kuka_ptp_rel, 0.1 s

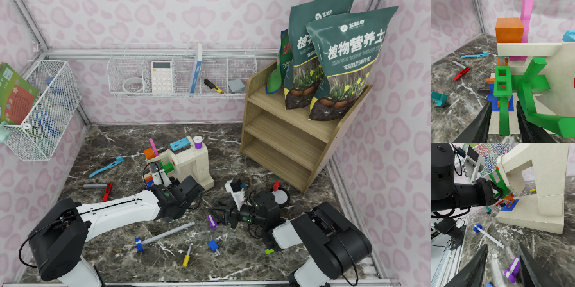R joints 28 90 15 62 -41 19, 248 -49 110, 34 92 -17, 80 -38 -46, 49. L joints -50 97 61 -36 -60 -68, 326 140 134, 77 42 -48, 49 -87 1, 38. Camera -122 -55 879, 64 0 -77, -1 -100 -1

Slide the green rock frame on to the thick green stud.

L: PTP_REL {A1 -0.02, A2 -0.01, A3 -0.13, A4 0.02, A5 0.02, A6 -0.03}
L: GRIP(38.5)
